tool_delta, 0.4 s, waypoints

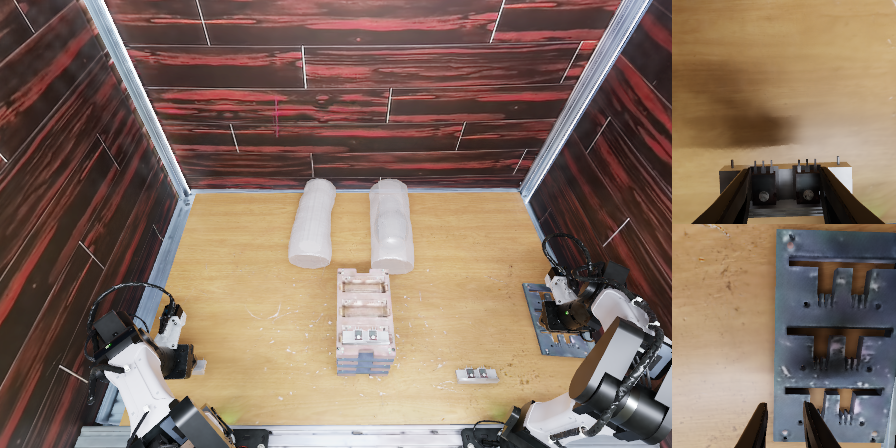R 515 831 366, 1 96 28, 100 0 -5, 24. L -349 817 266, 5 95 30, 100 -6 0, 44. Camera 890, 0 78 63, 100 1 0

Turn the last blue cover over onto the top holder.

R537548526501506497499 L541604436503498489456
